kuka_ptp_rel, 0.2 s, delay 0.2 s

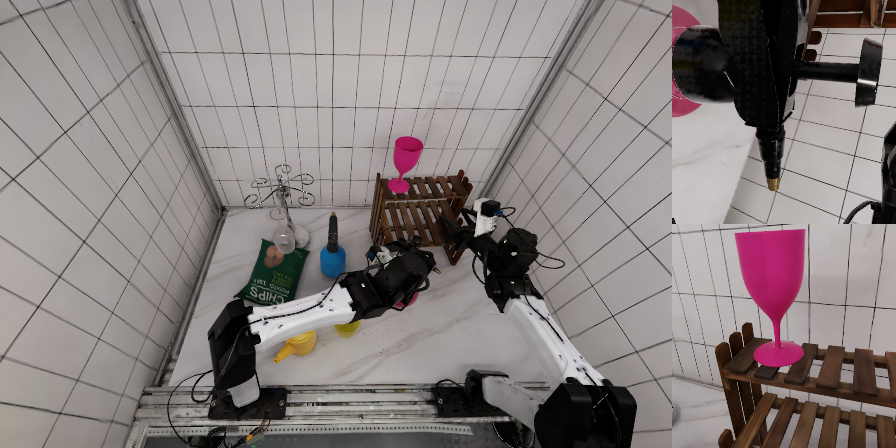R joints -4 64 47 17 -26 3, 385 -254 346, 92 38 -1, 38 -92 -5, 75. L joints -67 97 85 -17 -18 -98, 253 -144 284, 61 -64 -46, 31 -35 89, 92. Camera -117 84 894, 65 -2 -76, -1 -100 2

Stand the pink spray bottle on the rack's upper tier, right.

R: PTP_REL {A1 -1.87, A2 -4.14, A3 -8.01, A4 5.04, A5 -6.58, A6 1.38}
R: GRIP(74.1)
L: PTP_REL {A1 3.23, A2 -2.66, A3 -0.94, A4 -0.83, A5 0.75, A6 3.91}
L: GRIP(92.8)
